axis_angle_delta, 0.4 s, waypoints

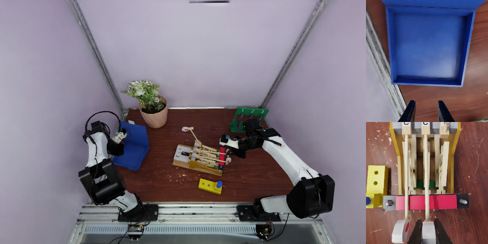R 263 -170 168, 13 52 -84, 97 -24 1, 12. L 276 437 142, 19 -6 -98, -30 -96 0, 24. Camera -123 67 884, 64 1 -77, 0 -100 -1

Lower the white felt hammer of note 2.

right position: -0.1 -0.7 -1.3; rotation: -0.85 0.40 0.34 2.9; gripper: 0.8
left position: -0.1 0.0 0.0; rotation: -0.01 -0.10 -0.99 0.3
